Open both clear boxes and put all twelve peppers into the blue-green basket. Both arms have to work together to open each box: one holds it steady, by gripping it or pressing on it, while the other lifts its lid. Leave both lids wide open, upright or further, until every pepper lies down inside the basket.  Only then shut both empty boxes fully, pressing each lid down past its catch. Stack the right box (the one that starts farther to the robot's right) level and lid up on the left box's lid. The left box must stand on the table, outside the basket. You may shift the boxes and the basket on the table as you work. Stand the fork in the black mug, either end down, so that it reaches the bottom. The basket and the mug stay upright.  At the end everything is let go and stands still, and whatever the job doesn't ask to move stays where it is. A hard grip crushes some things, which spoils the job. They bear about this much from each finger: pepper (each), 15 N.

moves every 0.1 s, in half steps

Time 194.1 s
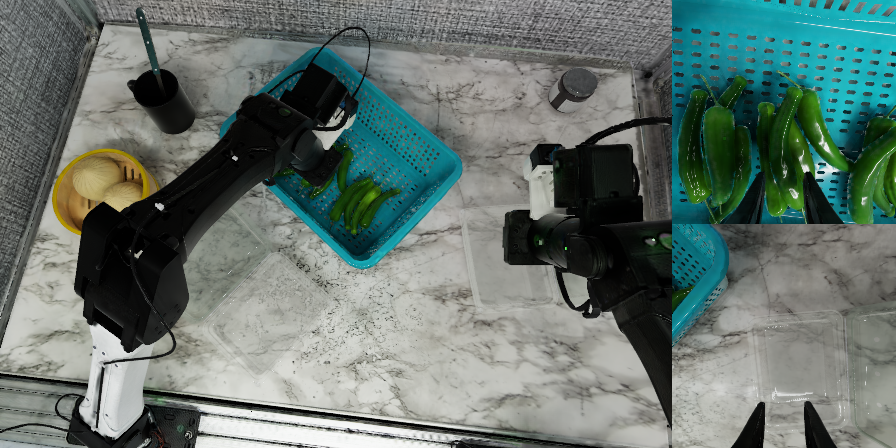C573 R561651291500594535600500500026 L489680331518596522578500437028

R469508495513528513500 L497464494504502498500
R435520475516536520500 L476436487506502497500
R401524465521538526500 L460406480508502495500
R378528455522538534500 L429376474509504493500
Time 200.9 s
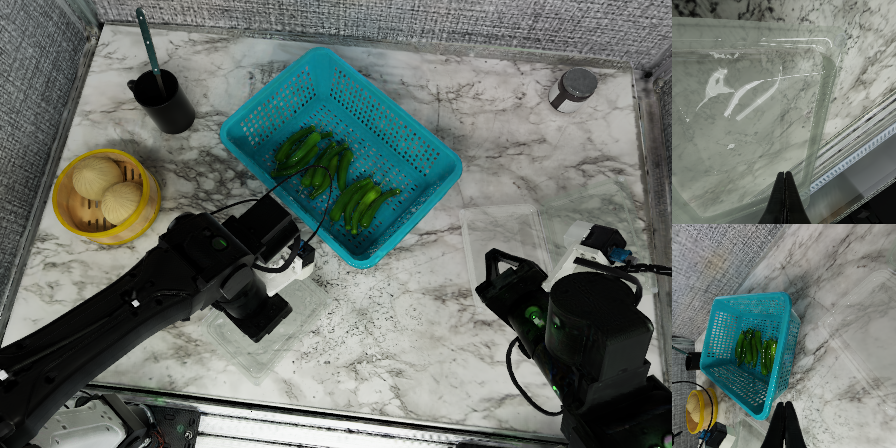C573 R549634281487564576570560462000 L471670259519594471571467439000

R622458549490482443500 L509522505
R626464544483478441500 L509522507
R633480535474472445500 L509522505
R634492529468466447500 L509522507
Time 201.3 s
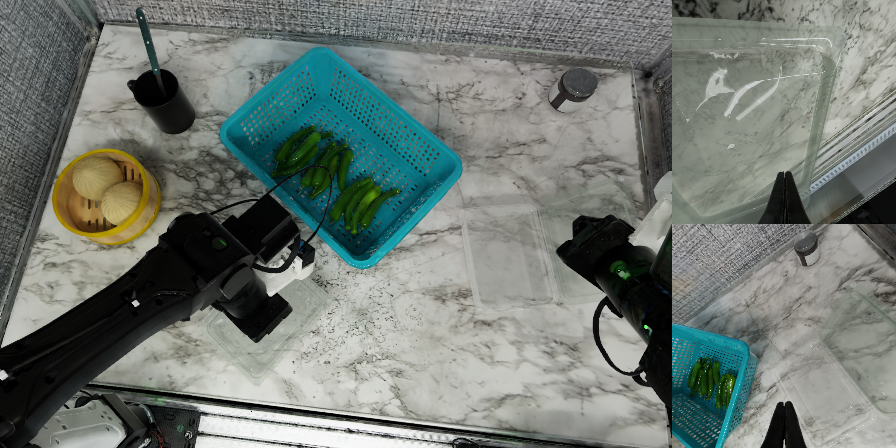C573 R575627289507571570583535457000 L471670259519594471571467439000

R633516521459456456500 L509522505
R631532516454450463500 L509522505
R620562509449440476500 L509522505
R609584504446432488500 L509522507
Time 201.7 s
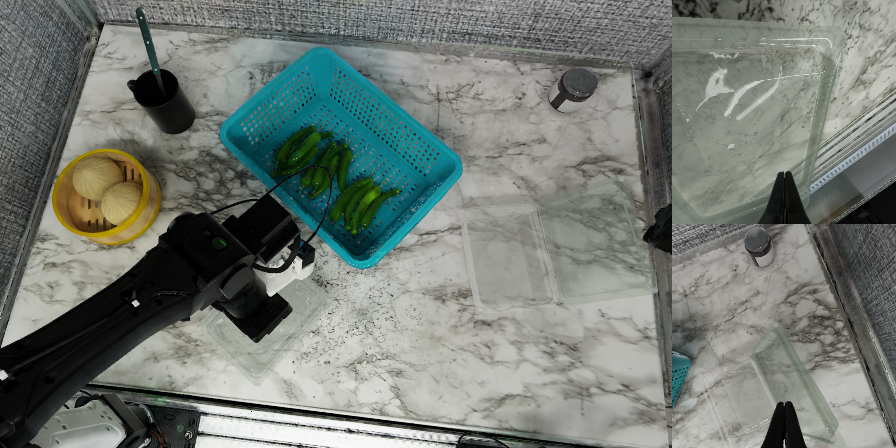C573 R602632292512585552592510463000 L471670259519594471571466439000

R583614501448424504500 L509522507
R561636501450420518500 L509522505
R520646500455422529500 L509522505
R492644501462428536500 L509522507
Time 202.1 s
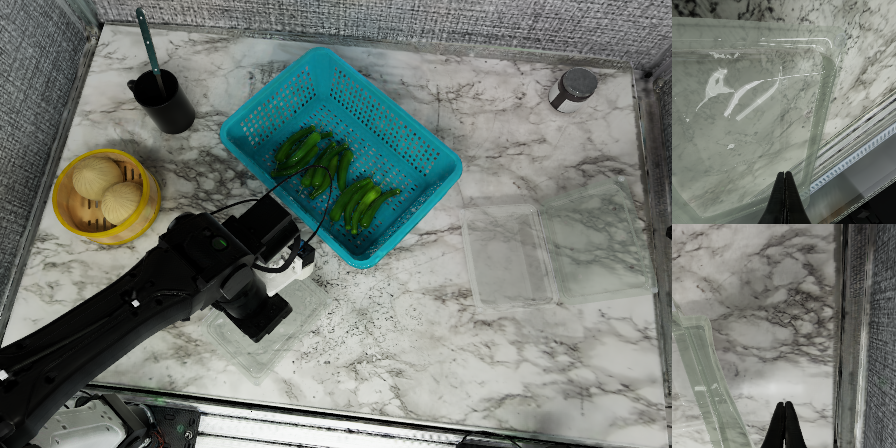C573 R616653291494596527599509489000 L471670259519594471571466439000

R468612500474442535500 L509522507
R462584500483456530500 L509522505
R468542502493472523500 L509522507
R476516505500484516500 L509522507
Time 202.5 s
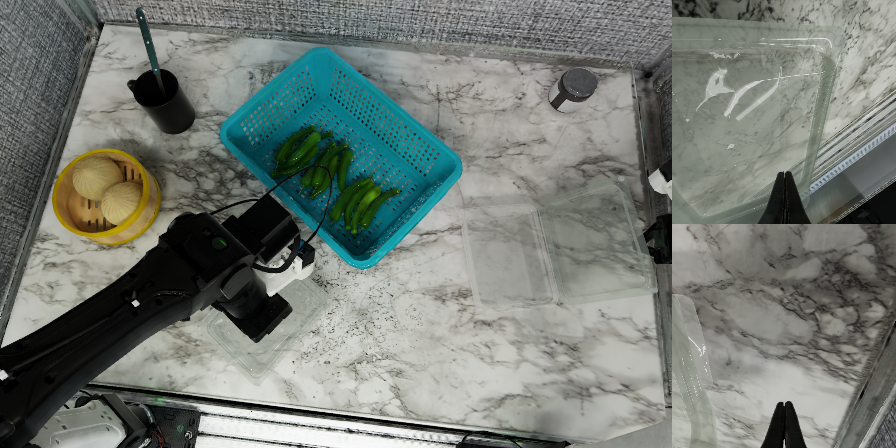C573 R614666290480597513598519506000 L471670259519594471571466439000

R479506506502490514500 L509522507
R478506504501492512500 L509522505
R480506504501494512500 L509522507
R480506504501496512500 L509522507
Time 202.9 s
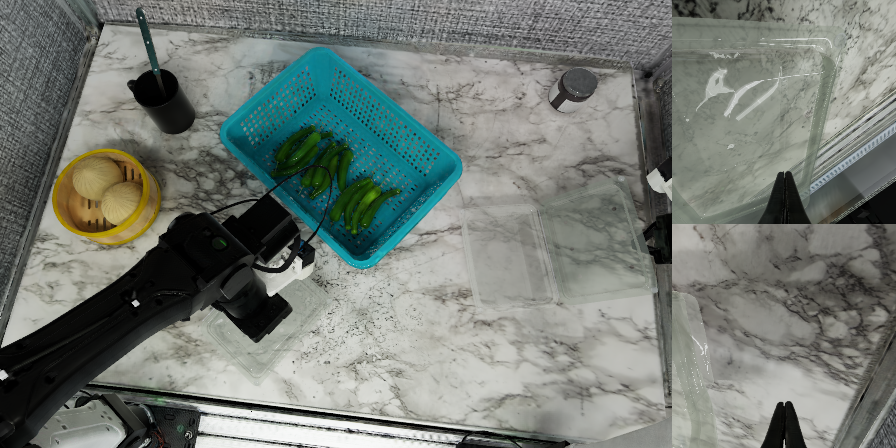C573 R614666291478597514597520509000 L471670259519594471571466439000

R482508504499496512500 L509522507
R486508504499498508500 L509522507
R492506501 L509522507
R494502501 L509522507
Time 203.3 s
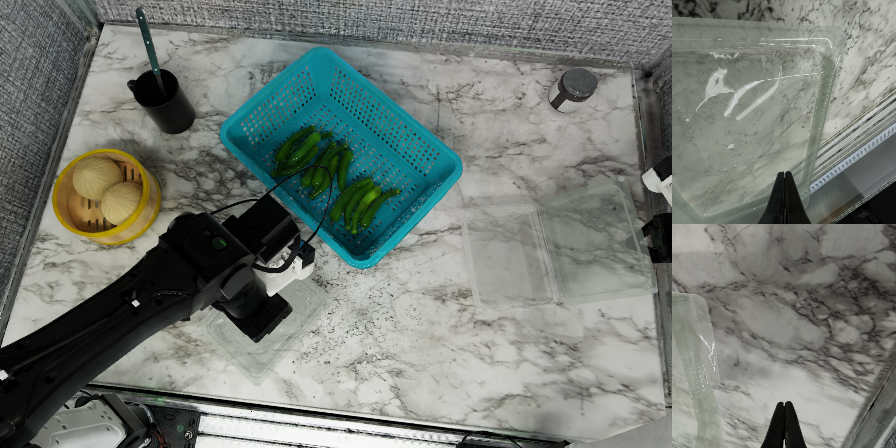C573 R612666291474596513596525510000 L471670259519594471571466439000

L509522507
L509522507
L509522507
L509522507
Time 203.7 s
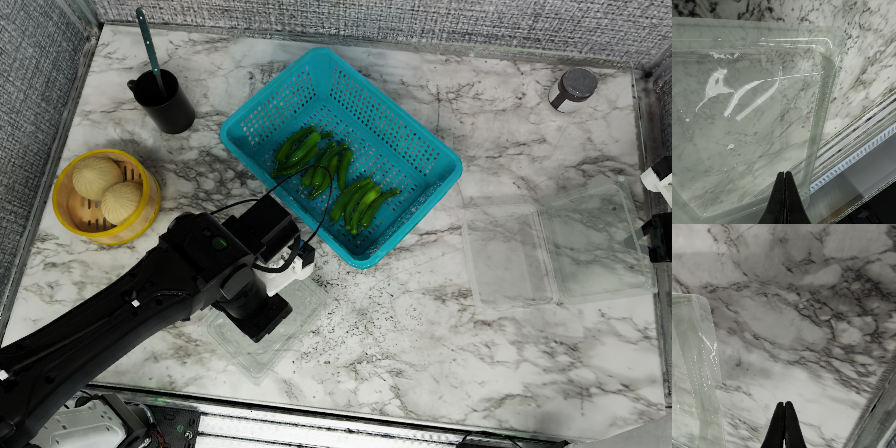C573 R612666291474596513596525510000 L471670259519594471571466439000

L509522507
L509522507
L511500511510498497500
L514478517519494490500
L531444543536478480500
L548410567551464470500
L588410585553452468500
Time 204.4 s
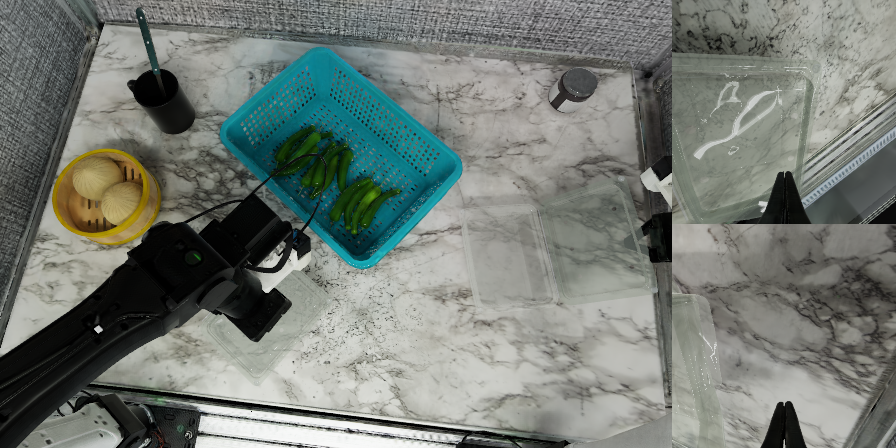C573 R612666291474596513596525510000 L473664262527595482573468440000

L624422597549442468500
L656448597537438470500
L669464594527436469500
L674480583518436466500
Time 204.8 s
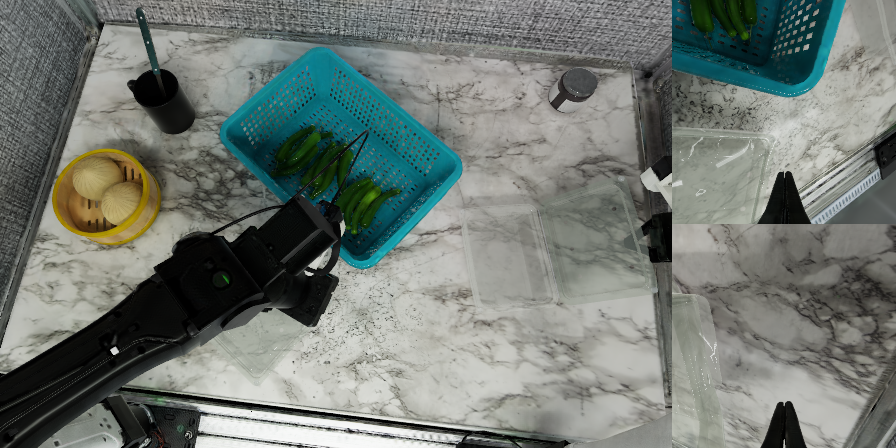C573 R612666291474596513596525510000 L495657272540591507583467456000

L677484575516438464500
L680490560512442462500
L683496554510446461500
L676514545508454465500
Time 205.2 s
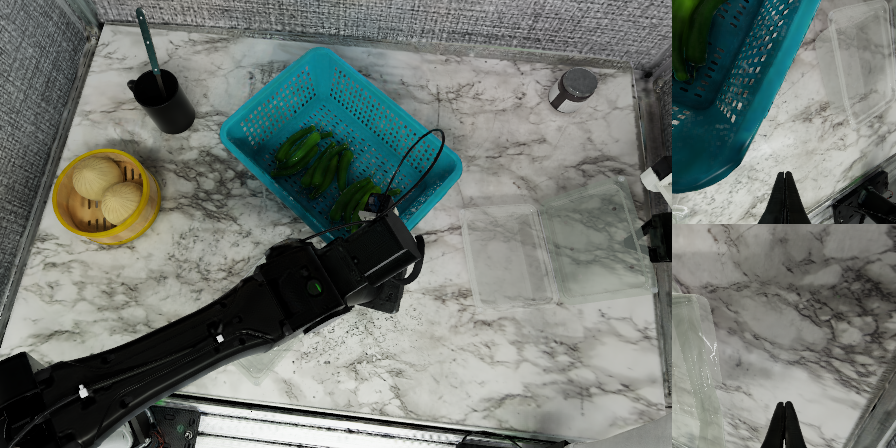C573 R612666291474596513596525510000 L519662276547586518587458475000

L669528537507460469500
L651542533506470477500
L636550531506476481500
L604542533506482485500
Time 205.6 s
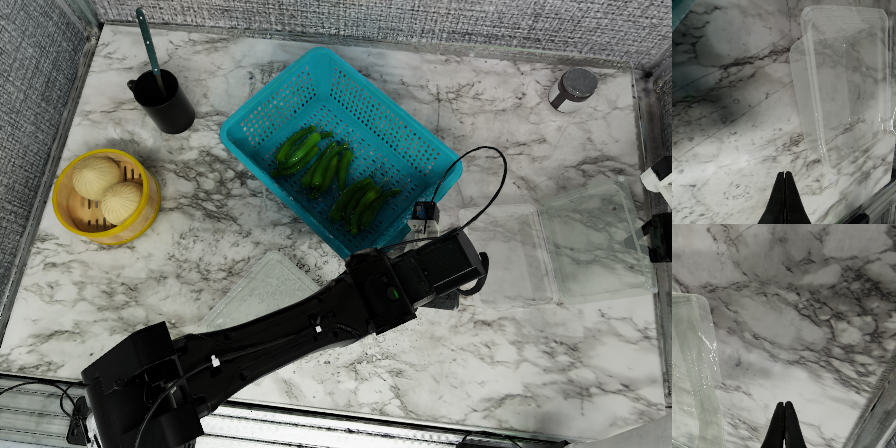C573 R612666291474596513596525510000 L538672278549585521587453485000

L578532532509486489500
L551508526509490489500
L539490522511492489500
L532480519511494489500
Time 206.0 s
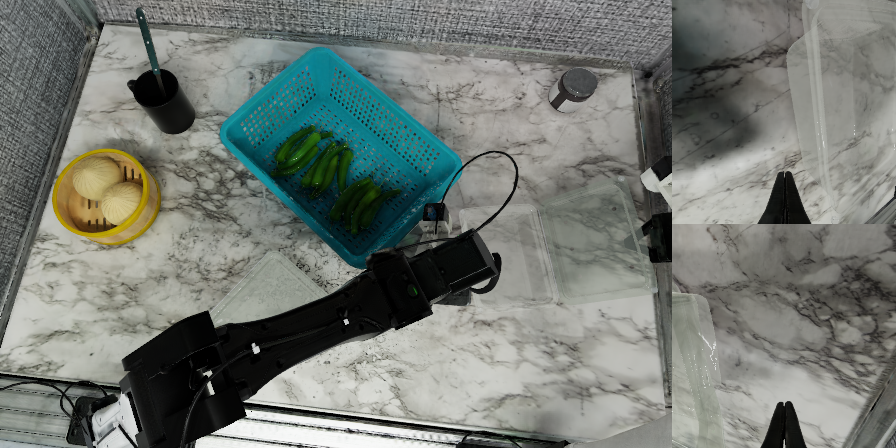C573 R612666291474596513596525510000 L544678280549585521587453488000

L530480517511494491500
L530482517511494491500
L526486515511494491500
L521492512509496493500
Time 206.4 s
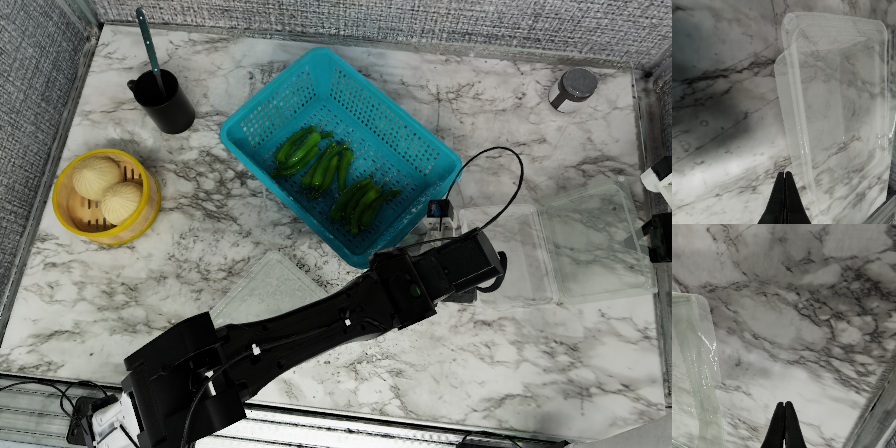C573 R612666291474596513596525510000 L547676281551582525586450488000

L515498506506496495500
L509500505
L504498504
L500496502
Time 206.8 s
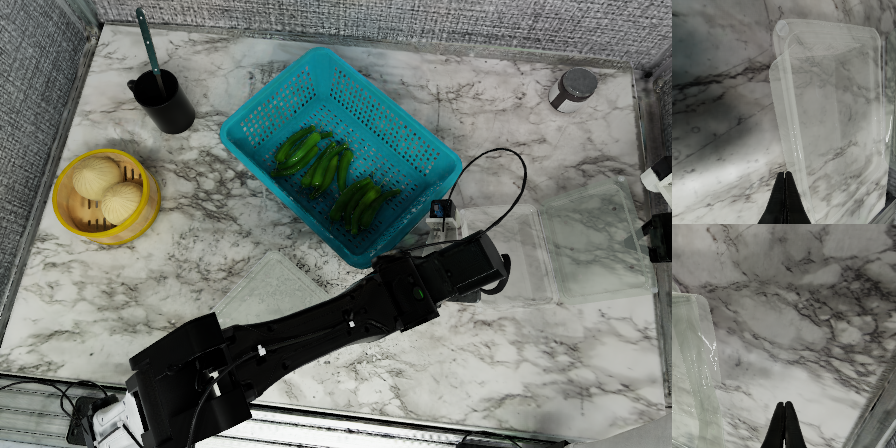C573 R612667291474596513596525510000 L548676282552581527586450488000

hold
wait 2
R500500498 L506508499
R500500496498500502500 L510516503500502502500
R491490491 L516524502
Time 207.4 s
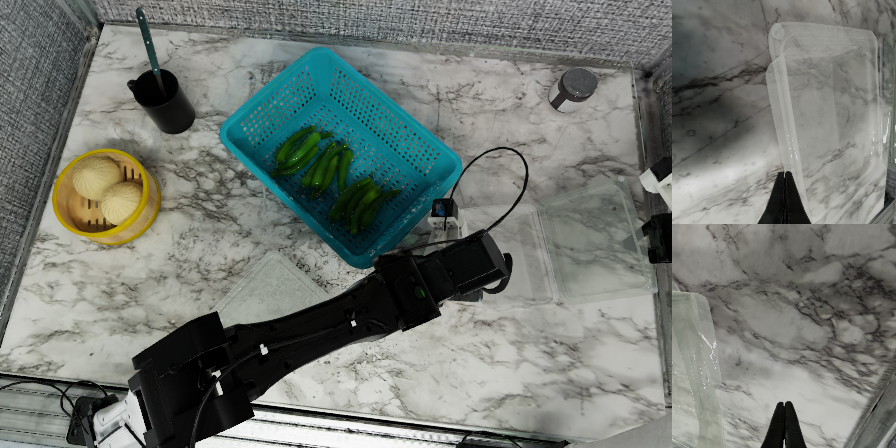C573 R612667291474596513596525510000 L549677283552581527585449488000

R484480486 L516530502
R475470477 L510524499
R469458471 L506514497
R468446469 L504504498
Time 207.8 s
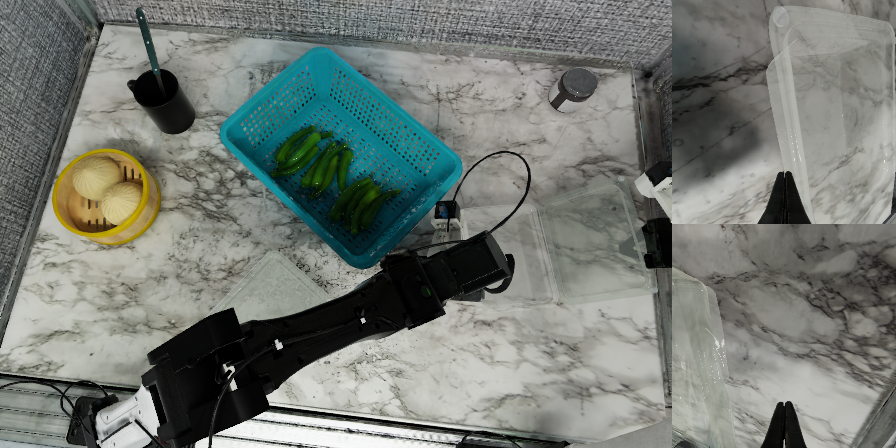C573 R609666289473596511596526509000 L550680283551582527586450488000

R469442471502502500500
R465448476
R462452480
R456454485498506502500
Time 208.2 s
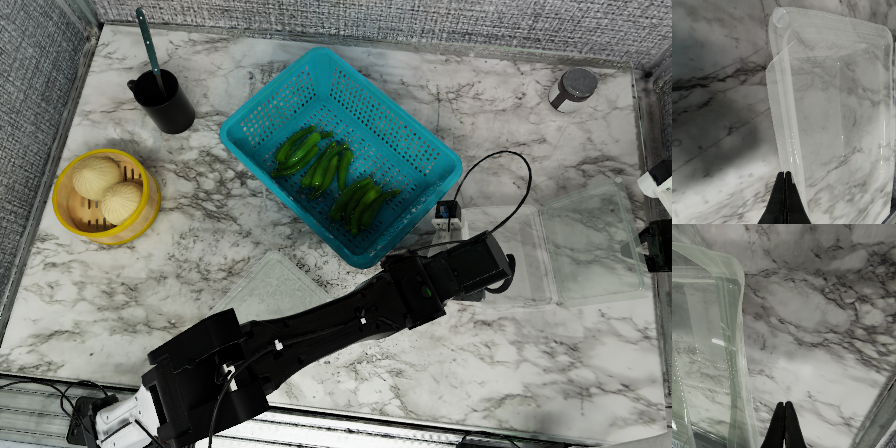C573 R604659286474596512596525510000 L551680283551581527586450488000

R454452489500508500500
R441450493502508500500
R427450496504506498500
R415460495504506500500
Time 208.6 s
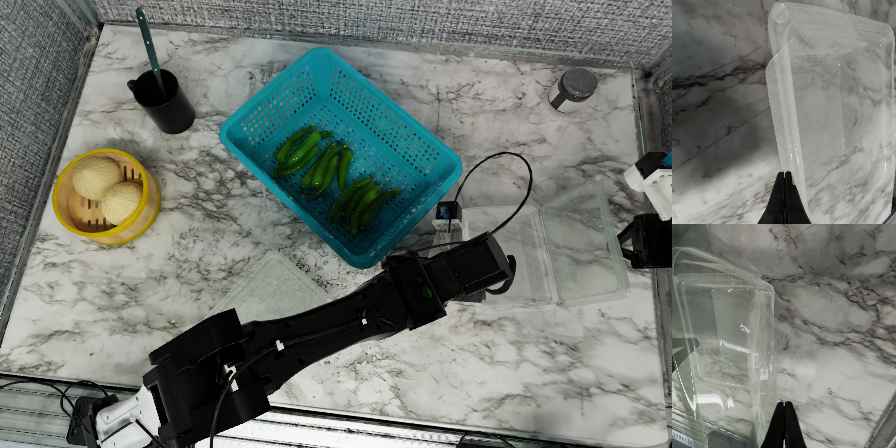C573 R594653287475596513597524509000 L551680283551581527586450488000

R411472498506506499500
R413490500506506499500
R416502505510506497500
R426518506510506497500
